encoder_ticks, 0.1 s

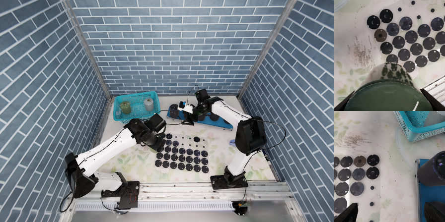R joints 17 100 80 -44 -35 -52, 361 -85 169, 15 66 -74, 98 -21 1, 84. L joints -52 75 73 -70 -5 -16, 181 101 202, 25 -17 -95, -58 -82 0, 78. Camera -154 53 883, 63 -3 -78, -6 -100 -1
2246,3186,2961,1550,1650,1457,84,1460,2902,2876,1252,1995,1869,78

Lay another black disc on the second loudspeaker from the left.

2296,3160,2917,1643,1684,1549,85,1460,2902,2876,1252,1995,1869,66
